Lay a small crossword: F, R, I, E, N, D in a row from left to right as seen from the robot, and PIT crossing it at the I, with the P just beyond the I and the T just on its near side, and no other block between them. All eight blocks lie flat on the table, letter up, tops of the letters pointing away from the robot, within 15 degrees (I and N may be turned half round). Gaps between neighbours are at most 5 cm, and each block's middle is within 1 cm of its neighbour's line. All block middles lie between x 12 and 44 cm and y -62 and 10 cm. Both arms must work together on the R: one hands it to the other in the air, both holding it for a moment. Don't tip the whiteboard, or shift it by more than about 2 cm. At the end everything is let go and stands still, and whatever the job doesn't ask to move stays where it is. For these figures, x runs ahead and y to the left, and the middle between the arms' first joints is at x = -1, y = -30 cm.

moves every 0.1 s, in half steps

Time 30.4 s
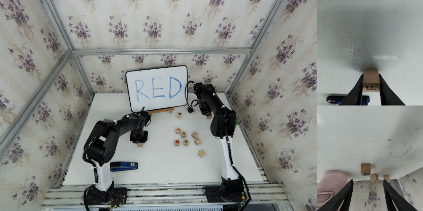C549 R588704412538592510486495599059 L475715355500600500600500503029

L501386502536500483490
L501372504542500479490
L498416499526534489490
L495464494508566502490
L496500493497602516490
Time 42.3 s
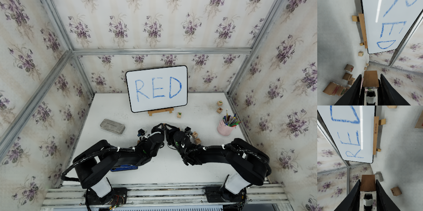C549 R514684367458525587503596473029 L509684367528527592498404529038

L500498500
hold
hold
L499504498499500502480
L499504498499500502480
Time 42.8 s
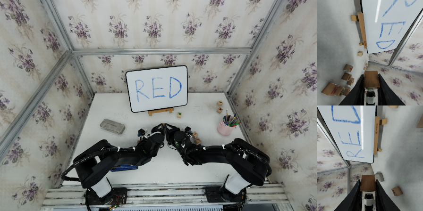C549 R514683367458525587502596474029 L509683368528526592497404528029

R501504498 L499500498499500502490
R501506498 L497500497499500502490
R501506498 L497500497499500502490
R500504500
R500504500
R500504500
R500504500
R500504500
R502504501
R502504501
R502504501
R502504501
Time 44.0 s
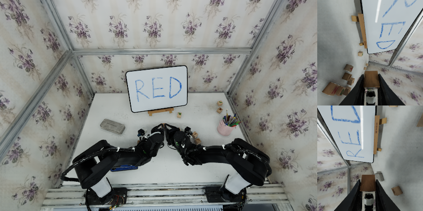C549 R514683367457525587502596473028 L509683367528527592497404528029

R502504501
hold
hold
R502504501501500498522
R502504501501500498522
R500502500501500498516
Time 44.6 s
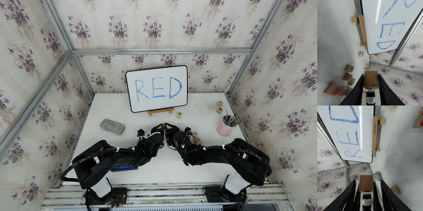C549 R514684367457527586504596472049 L508684367527527592499404528029

R499494502 L504498501
R498492501 L504498501
R498490501 L504498501
R498490501 L504498501
R497490503 L504498501
R520486481 L504498501
R541480458 L504498501
R563498498500502485500 L504498501
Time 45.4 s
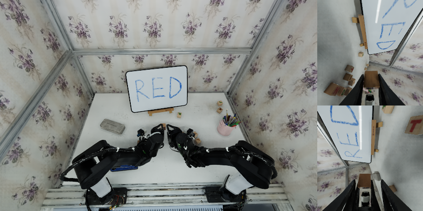C549 R518684364458527587505596473049 L508684367527527592499404528029

R568516551499502466500 L504498501
R555544591493496429500 L482502499495506511490
R542560600485488402500 L459504498491510524490
R517558590475474385500 L443514494475526566490
R520564581466468373500 L440528485460542603490
